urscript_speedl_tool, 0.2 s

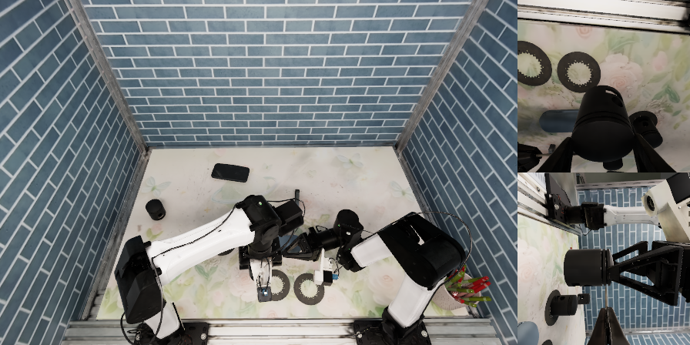R 77 732 311, -95 0 -31, -1 -100 1, 2. L -1 714 275, -1 100 0, -99 -1 -10, 56. Camera 889, 0 77 64, 100 0 0

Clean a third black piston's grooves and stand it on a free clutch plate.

speedl(in_tool([0.006, 0.000, 0.005, 0.00, 0.01, 0.00]), a=5) # right
rq_move(255) # right
speedl(in_tool([0.000, 0.000, 0.000, 0.00, 0.00, 0.00]), a=5) # left
rq_move(213) # left
